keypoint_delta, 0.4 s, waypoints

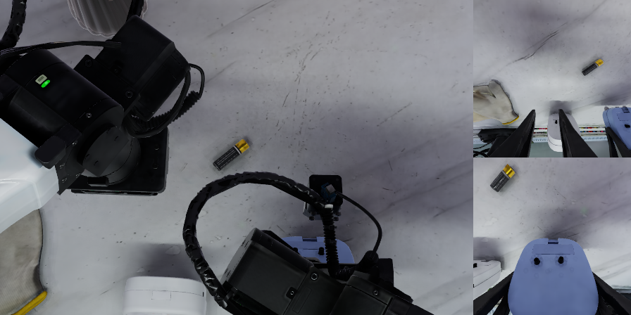R 80 675 -5, 0 98 21, 100 1 -2, 91. L -118 641 109, 1 100 0, 100 -1 -4, 35. Camera 753, 0 98 19, 100 0 0

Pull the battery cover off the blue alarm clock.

R493545476518420633492424627 L501500500494499501503499500
